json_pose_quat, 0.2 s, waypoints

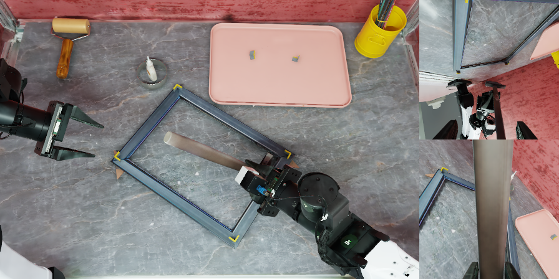R 248 -73 150, 65 66 -37, 75 -49 45, 20. L 297 235 185, -2 -78 -62, 91 -26 31, 52. Camera 15 13 836, 40 -1 -92, 0 -100 1
{"right": {"position": [0.248, -0.073, 0.150], "rotation": [0.080, -0.660, -0.498, -0.556], "gripper": 0.020}, "left": {"position": [0.297, 0.235, 0.185], "rotation": [0.362, 0.757, 0.487, -0.243], "gripper": 0.052}}

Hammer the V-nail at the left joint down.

{"right": {"position": [0.252, -0.045, 0.193], "rotation": [0.098, -0.515, -0.555, -0.646], "gripper": 0.000}, "left": {"position": [0.283, 0.185, 0.213], "rotation": [0.456, 0.793, 0.348, -0.206], "gripper": 0.049}}
